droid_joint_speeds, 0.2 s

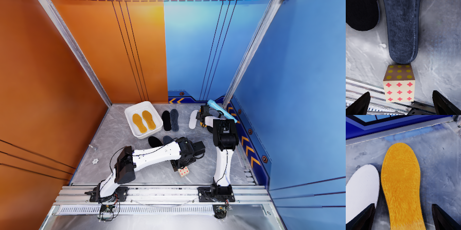R joints 1 129 83 0 14 13, 565 -334 40, 70 -24 -68, -31 -95 1, 77. L joints -71 131 119 -78 -1 -95, 145 -117 94, 3 0 -100, 42 -91 1, 89. Camera -61 -64 788, 65 0 -76, 0 -100 -1

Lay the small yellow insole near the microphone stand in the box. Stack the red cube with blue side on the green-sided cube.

[0.00, 0.00, 0.00, 0.00, 0.00, 0.00, 0.17, -0.06, 0.07, 0.10, -0.03, 0.00, -0.04, 0.03]
